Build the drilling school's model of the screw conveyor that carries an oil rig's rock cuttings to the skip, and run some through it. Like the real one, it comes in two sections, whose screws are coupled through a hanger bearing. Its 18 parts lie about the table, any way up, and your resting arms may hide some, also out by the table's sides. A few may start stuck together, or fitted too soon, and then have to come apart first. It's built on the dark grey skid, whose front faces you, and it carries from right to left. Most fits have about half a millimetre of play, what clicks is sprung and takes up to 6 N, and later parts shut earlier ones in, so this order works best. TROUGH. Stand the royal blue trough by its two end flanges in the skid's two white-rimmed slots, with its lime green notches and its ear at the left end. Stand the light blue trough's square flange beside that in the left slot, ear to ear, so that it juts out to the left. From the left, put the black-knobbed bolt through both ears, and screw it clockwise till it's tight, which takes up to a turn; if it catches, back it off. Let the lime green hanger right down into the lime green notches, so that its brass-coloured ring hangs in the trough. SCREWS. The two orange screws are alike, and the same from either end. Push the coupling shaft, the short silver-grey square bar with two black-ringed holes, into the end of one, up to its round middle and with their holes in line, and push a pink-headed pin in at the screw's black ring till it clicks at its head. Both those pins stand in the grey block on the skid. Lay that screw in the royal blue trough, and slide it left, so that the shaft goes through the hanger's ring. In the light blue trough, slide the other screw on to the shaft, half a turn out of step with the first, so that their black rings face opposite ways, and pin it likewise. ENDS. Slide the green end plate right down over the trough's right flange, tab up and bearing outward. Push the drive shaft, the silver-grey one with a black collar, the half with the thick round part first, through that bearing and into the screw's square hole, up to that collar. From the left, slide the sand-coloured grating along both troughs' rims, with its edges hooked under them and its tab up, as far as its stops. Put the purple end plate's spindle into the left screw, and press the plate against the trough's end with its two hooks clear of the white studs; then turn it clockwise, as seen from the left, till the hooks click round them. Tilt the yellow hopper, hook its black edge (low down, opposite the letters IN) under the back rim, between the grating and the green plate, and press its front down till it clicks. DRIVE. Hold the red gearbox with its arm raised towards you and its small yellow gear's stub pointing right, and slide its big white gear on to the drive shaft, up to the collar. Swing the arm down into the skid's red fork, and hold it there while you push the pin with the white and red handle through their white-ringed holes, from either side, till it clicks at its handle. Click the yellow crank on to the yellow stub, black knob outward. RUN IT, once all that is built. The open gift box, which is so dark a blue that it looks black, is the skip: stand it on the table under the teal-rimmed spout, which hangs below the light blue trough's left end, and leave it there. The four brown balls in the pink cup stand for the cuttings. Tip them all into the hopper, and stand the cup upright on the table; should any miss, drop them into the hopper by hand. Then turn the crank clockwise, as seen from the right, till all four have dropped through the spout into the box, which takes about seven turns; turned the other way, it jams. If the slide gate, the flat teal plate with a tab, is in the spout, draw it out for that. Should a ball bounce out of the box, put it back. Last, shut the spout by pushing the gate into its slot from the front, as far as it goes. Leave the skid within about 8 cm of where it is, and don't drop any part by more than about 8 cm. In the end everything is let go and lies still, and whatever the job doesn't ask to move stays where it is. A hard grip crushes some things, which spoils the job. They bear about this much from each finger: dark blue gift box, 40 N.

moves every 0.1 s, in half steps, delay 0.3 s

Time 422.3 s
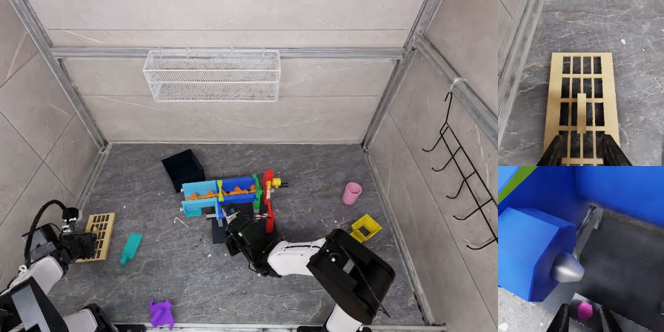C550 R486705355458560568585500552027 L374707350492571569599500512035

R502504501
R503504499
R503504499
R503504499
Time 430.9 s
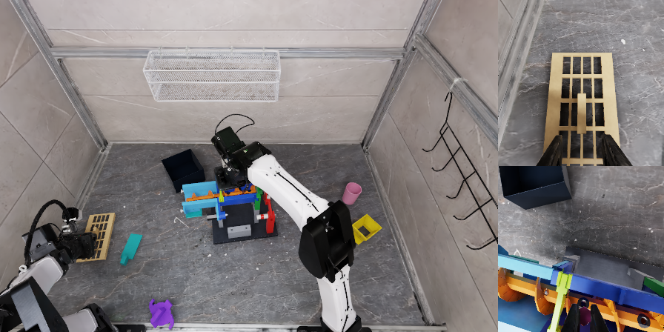C550 R484675378475588540593512534011 L374707350492571569599500512035

R496478505515498505490
R495482502511498504490
R495484502509500503490
R496482501508500503490
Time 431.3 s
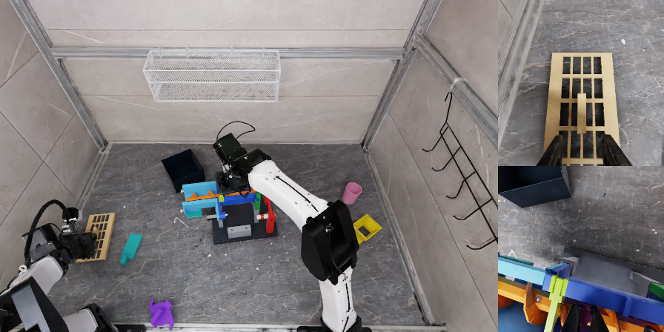C550 R484678379473587542593511535011 L374707350492571569599500512035

R497482501508500503490
R499480504508500503490
R499478504508500503490
R501478503508500501490
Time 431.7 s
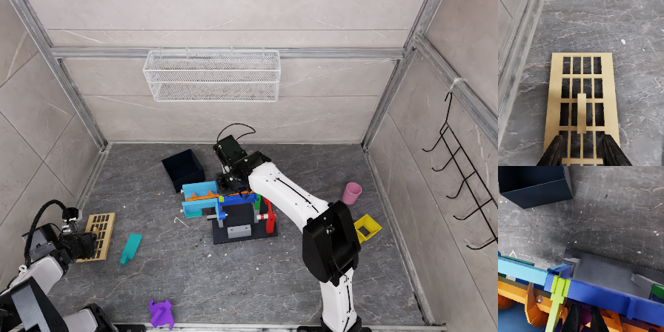C550 R484679379473586543593512536011 L374707350492571569599500512035

R501478503508500501490
R501480503506500502490
R499482504
R499492502
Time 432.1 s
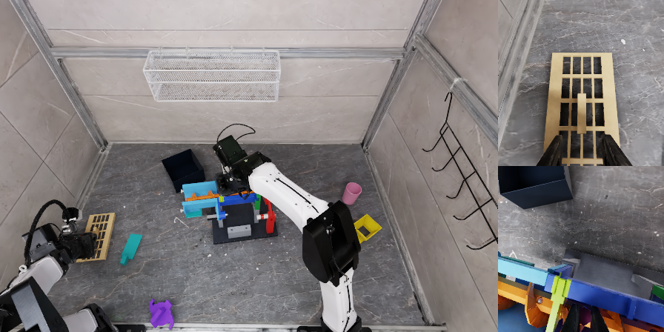C550 R484679379472586543593511536011 L374707350492571569599500512035

hold
hold
R497498501
R497500501
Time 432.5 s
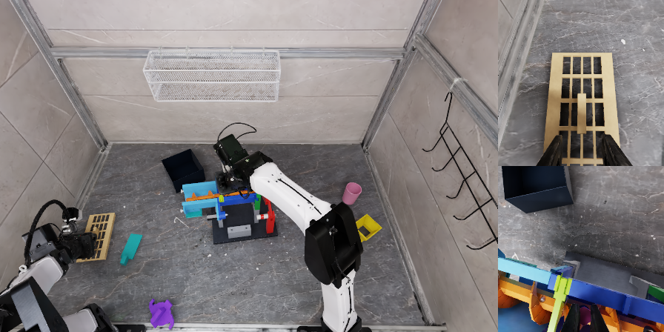C550 R484676379472584545592511536011 L374707350492571569599500512035

R496502499
R496504499
R497506497
R497508497
R499510496
R500514494
R501518490
R501518490
R501514492496500499490
R500510494
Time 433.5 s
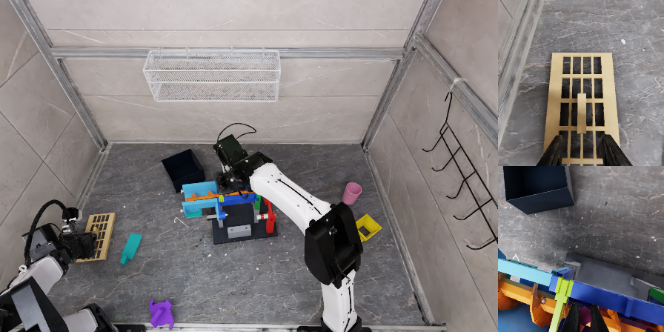C550 R483677379471584546592511537011 L374707350492571569599500512035

R502510494
R502510494
R502510494
R502510494
R502510494
R502510494
R501508496
R499504497
hold
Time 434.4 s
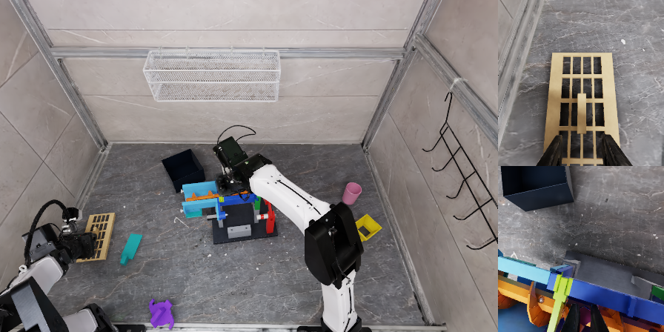C550 R483678378472585545592511537011 L374707350492571569599500512035

hold
R499504496496500501490
R499504496492500499490
R499506496492502499490
R499506496492502499490
R501510496491502497490
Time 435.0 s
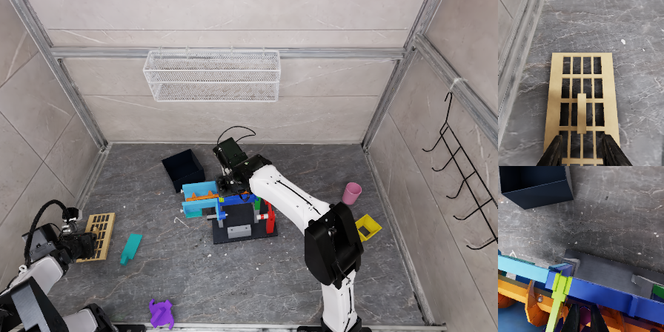C550 R484679378472585545592511537011 L374707350492571569599500512035

R501512496491500497490
R501514496491500497490
R499520497491500497490
R499520497491500497490
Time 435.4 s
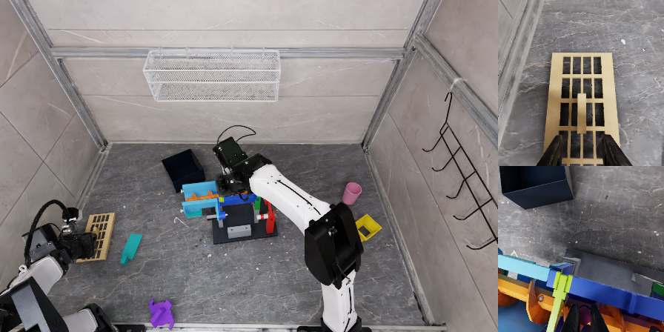C550 R484678378472585544593512536011 L374707350492571569599500512035

R501522498491500497490
R499522497491500497490
R499522497491500497490
R500520500491500497490
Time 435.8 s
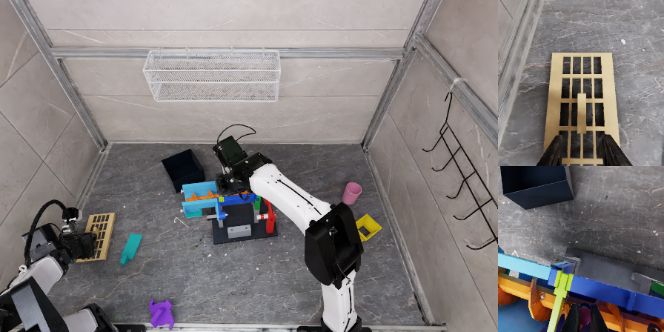C550 R484678378472585544593512536011 L374707350492571569599500512035

R501520498492500497490
R503516497494500498490
R502508494
hold
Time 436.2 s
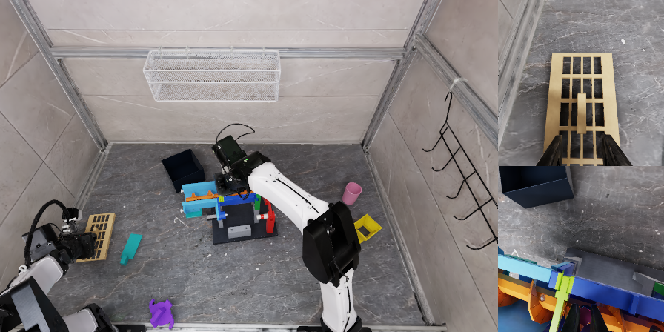C550 R483678378472586543593512536011 L374707350492571569599500512035

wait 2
R501500498
R501502496497500501490
R501504496
R499504496
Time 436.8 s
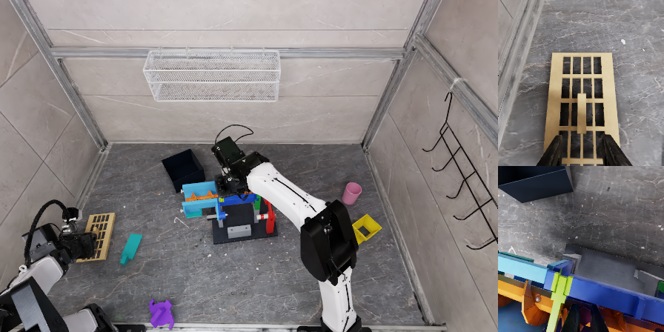C550 R483680377473588540593512536011 L374707350492571569599500512035

R500506494
R500504494497498501490
R499504496
R499502496498498499490
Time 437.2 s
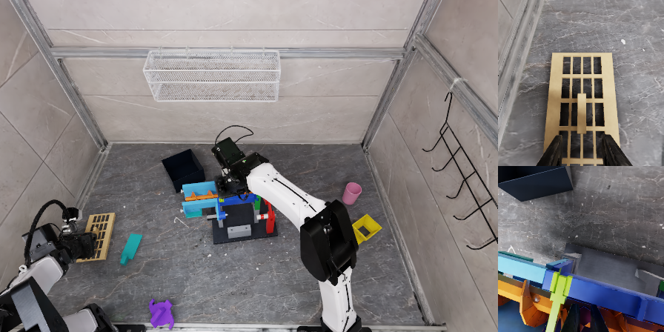C550 R483681377473588540593512535011 L374707350492571569599500512035

R499502496
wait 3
R504512489492498497490
R507524479487498494490
R512534470482498492490
R515544463479498488490
R515542467480498489490
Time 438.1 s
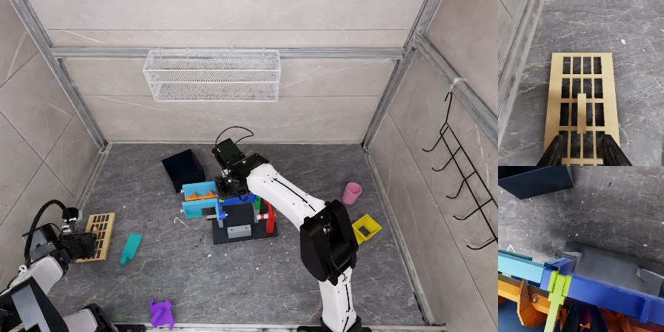C550 R483682377473588539593512535011 L374707350492571569599500512035

R515542467481498487490
R512528479488498492490
R506516489493500496490
R503506497497500497490
R501498503500500500490
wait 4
R501500498499500497514
R501500498501500498505
hold
hold
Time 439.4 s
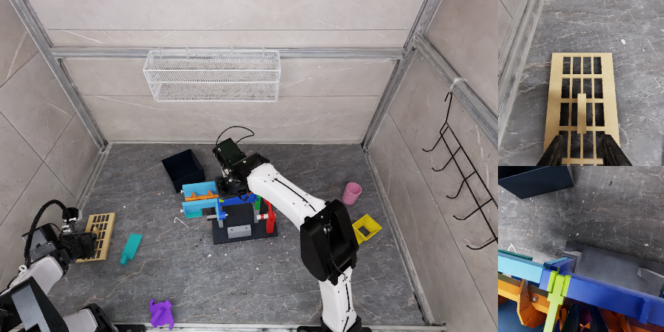C550 R483682377473588538593513535011 L374707350492571569599500512035

hold
hold
hold
hold
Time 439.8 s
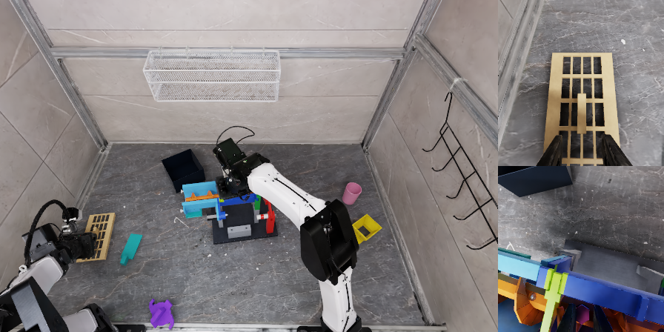C550 R484682376473589538593513535016 L374707350492571569599500512035

hold
R504474499
R510450497
R536438493
R559434495
R581450492
R589460494
R582474494
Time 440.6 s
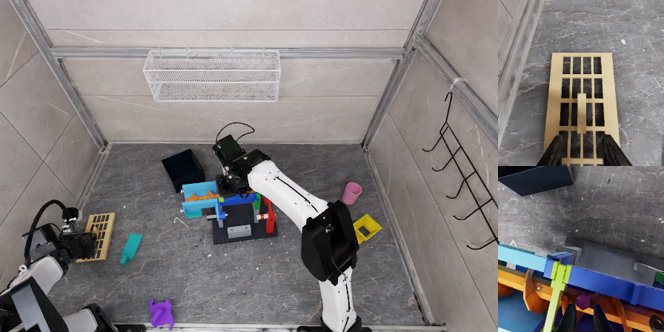C550 R485679375474589536593513536016 L374707350492571569599500512035

R550484496
R537486498
R532484500505496504500
R537482502505498504500
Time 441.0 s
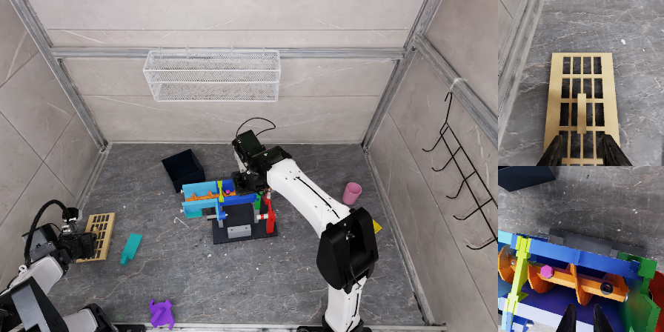C550 R496675374475590537593512534016 L374707350492571569599500512035

R537478504507500504500
R531478502508500503500
R525480500508498503500
R525480502508498503500
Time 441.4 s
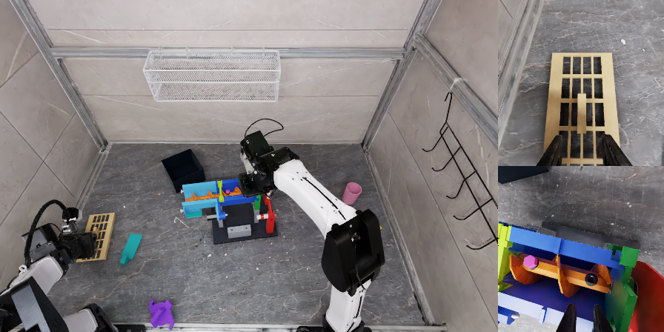C550 R502676373475590535593513535016 L374707350492571569599500512035

R530482504508500503500
R530482506508502503500
R527482507508504503500
R526484511508504501500
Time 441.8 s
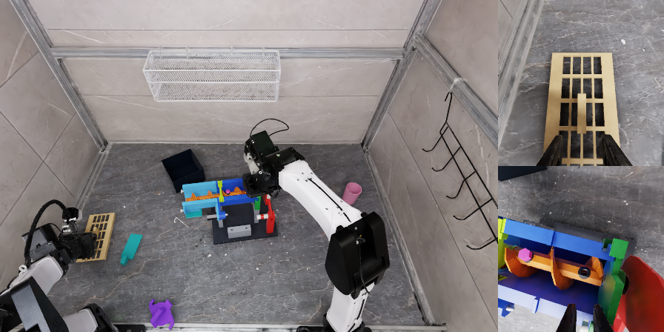C550 R504675372473590534592513536016 L374707350492571569599500512035

R525484513508504501500
R525484513509504499500
R523484512509506499500
R525486513509506499500
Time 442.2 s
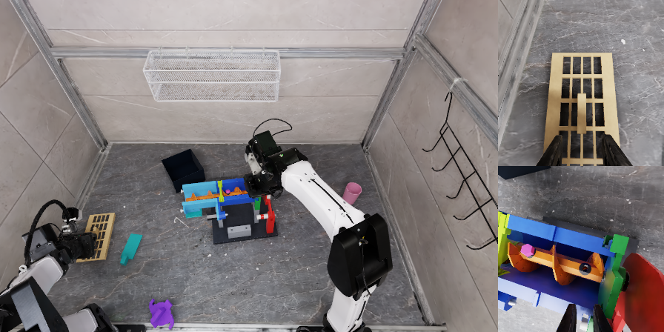C550 R504675371471590533591515537016 L374707350492571569599500512035

R523486512509506499500
R521490513508506496500
R519494513506506496500
R515500511504506495500
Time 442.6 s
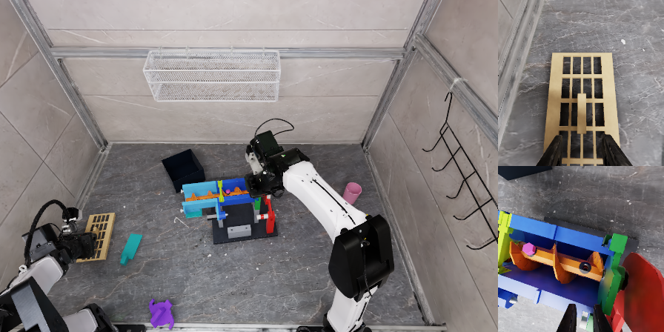C550 R504674371470589534591516538015 L374707350492571569599500512035

R515500511504506495500
R515500511504506495500
R513500511504506495500
R513500511504506495500
R513500511504506495500
R511502510504504495500
R511500510504504495500
R511500510504504495500
R511500510504504495500
R511502510503504497500
R511500510503504497500
R511500510503504497500
R511500510503504497500
R509500510503504497500
R509500510503504497500
R509500510504504495500
R509500510504504495500
R509500510503504497500
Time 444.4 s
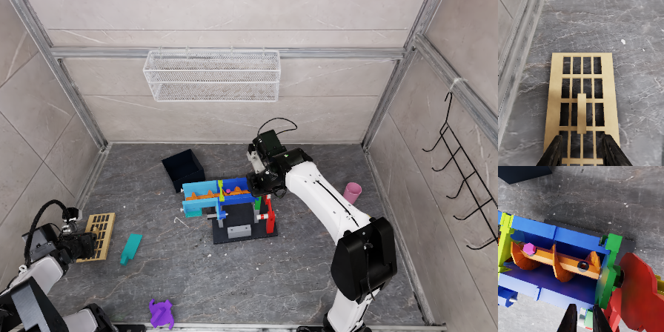C550 R505673372470588535591516538015 L374707350492571569599500512035

R509500510503504497500
R509502510503504497500
R509500510503504497500
R508500509503504497500
R508502509503504497500
R500500506
R490498503503502497500
R484496503
R478496503
R456492512502508494485
R433488522502514494485
R410494522499514496500
R391512497489506501500
R397524473482498504500
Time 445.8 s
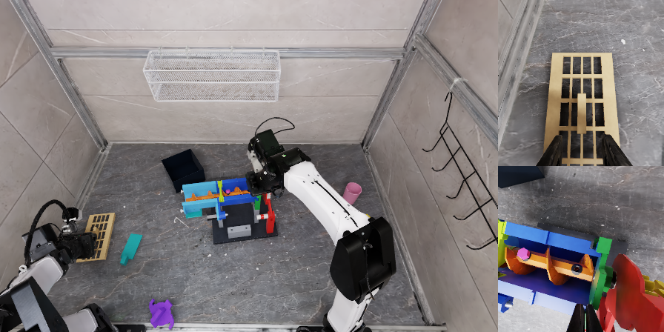C550 R507671375477588541594509533002 L374707350492571569599500512035

R409528469480496508500
R416530467480496510500
R414530466482494511500
R418530461482490511500
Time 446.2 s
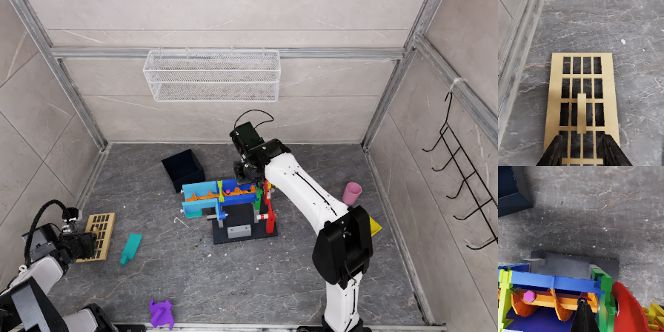C550 R500669382487586549597501523000 L374707350492571569599500512035

R417530459479486512500
R419528460481486513500
R417528463481486513500
R417532459481486513500
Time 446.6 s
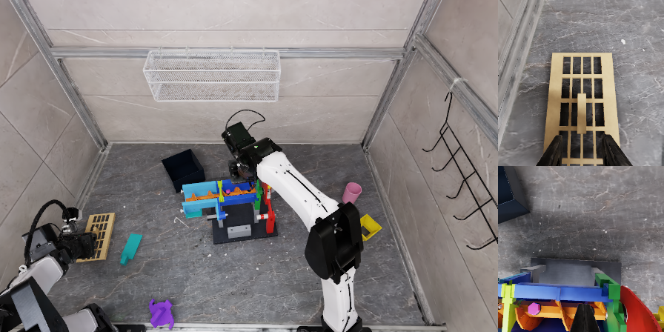C550 R497670383492586550599500517000 L374707350492571569599500512035

R412532460479486512500
R417532459480486510500
R422528456481484513500
R430528453479482512500
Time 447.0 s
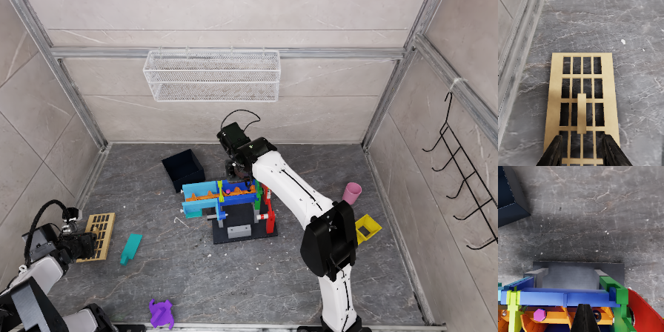C550 R495671385493586550599499515000 L374707350492571569599500512035

R434528452479482512500
R434528452479482512500
R433526454481482513500
R438524458481482513500
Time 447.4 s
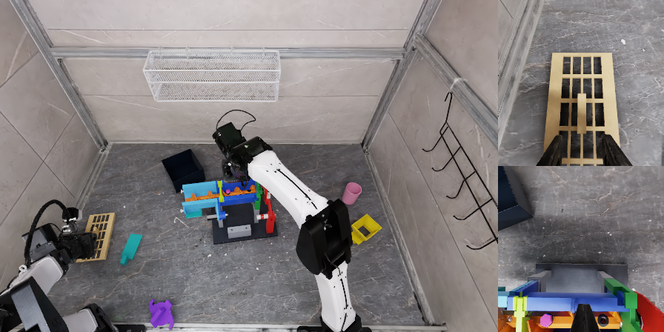C550 R493671385494586550599499514000 L374707350492571569599500512035

R454518467485486512500
R471510480488492511500
R483504488492494510500
R488502492496496507500
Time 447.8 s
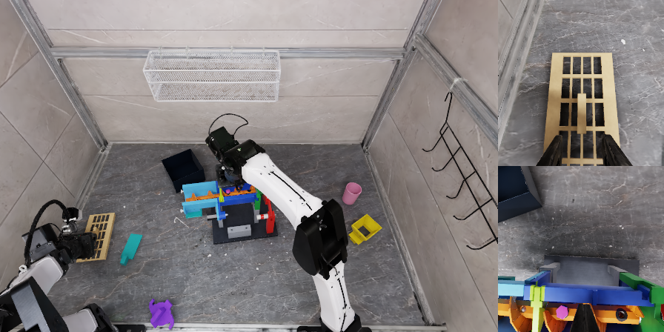C550 R488674381491588546598500518000 L374707350492571569599500512035

R493500496496498505500
hold
hold
hold
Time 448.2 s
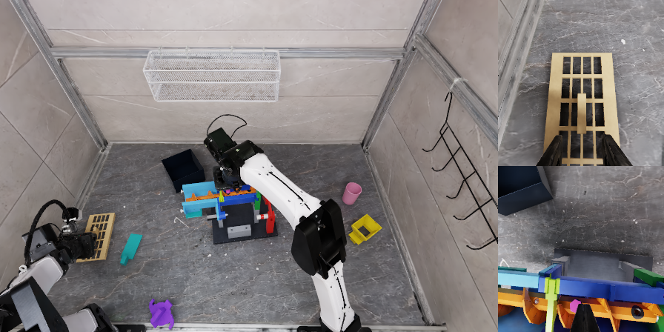C550 R485675379486590542598505521000 L374707350492571569599500512035

hold
hold
R499508502502498501500
R496518501
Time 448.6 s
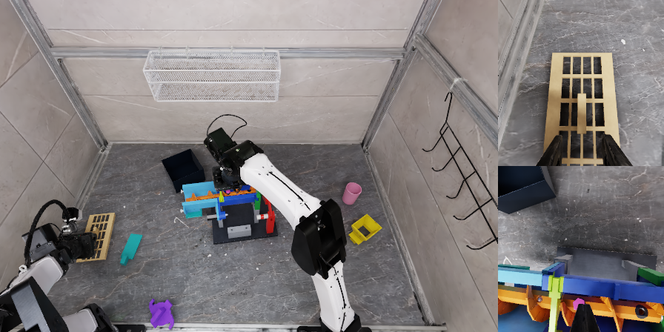C550 R485675379485590541598506521000 L374707350492571569599500512035

R496518501
R494520498
R494516500503498503500
R494514498
R495508496
R495500496505498504500
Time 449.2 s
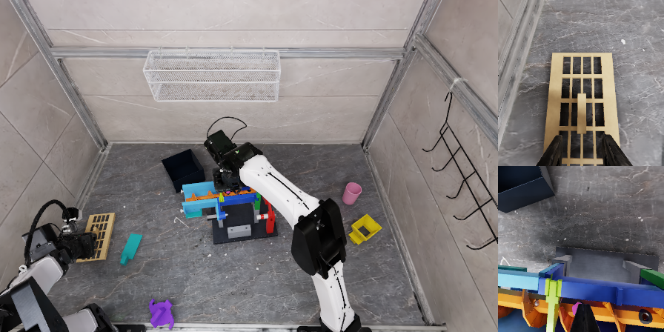C550 R485677379485590541598506521000 L374707350492571569599500512035

R496500494505498504500
R496498492505498504500
R496494492505498504500
R498494487
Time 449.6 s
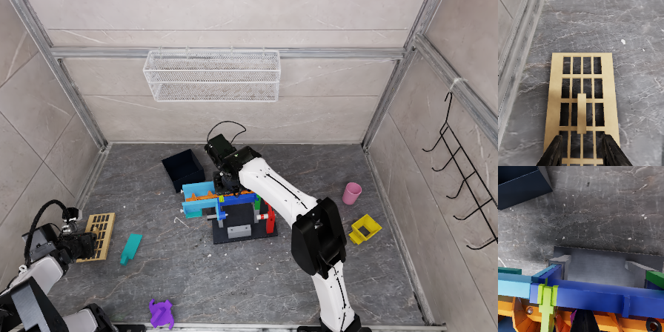C550 R485681379486590540598506521000 L374707350492571569599500512035

R500494487
R500494487
R500494487
R500494487
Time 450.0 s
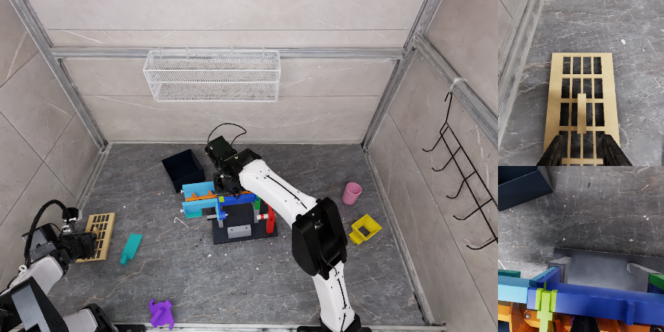C550 R484682379485590541597507521000 L374707350492571569599500512035

R500494487
R499494489
R499494489
R501496492
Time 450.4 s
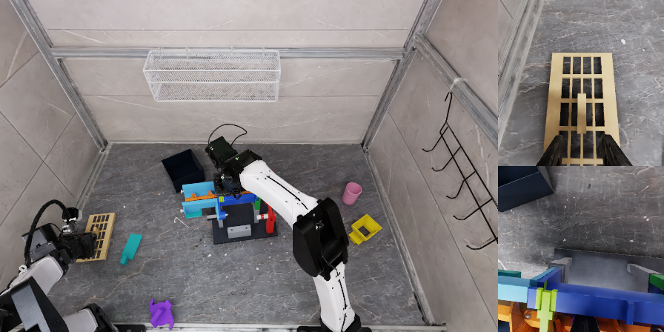C550 R484682379484589542597507521000 L374707350492571569599500512035

R504498495
R505500498
R504500499
hold
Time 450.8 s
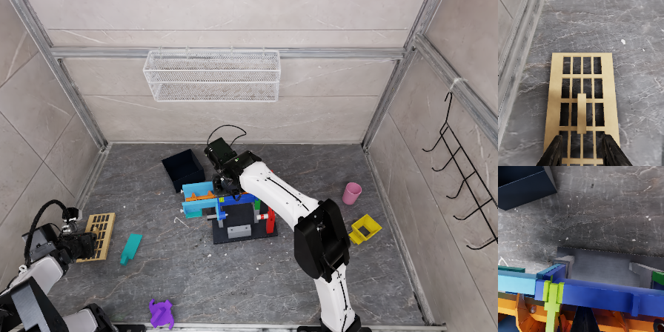C550 R484681378484589542597507522000 L374707350492571569599500512035

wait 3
R505510491494498498500
R508522482489498494500
R512532472484498492500
R516542465479498488500
R515540469480498489500
R515540469480498489500
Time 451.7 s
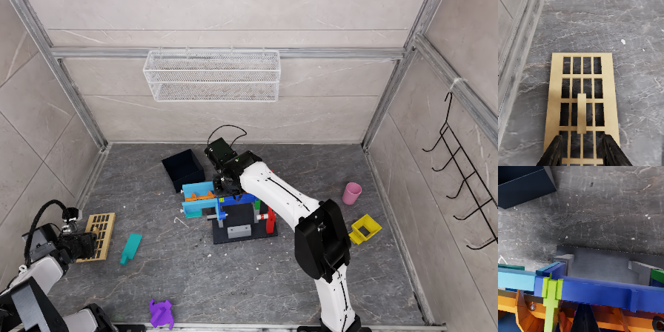C550 R484681377484589542597507522000 L374707350492571569599500512035

R515540469480498489500
R510528482487498494500
R507514492495500496500
R504506499498500499500
R500498506502500501500
R500498506
R498498506
R499498504
R499498504
R499498504
R499498504
R499498504
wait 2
R502482505
R506464508500502500500
R503454510
R498452518
R498464518
R500478519
R500492519
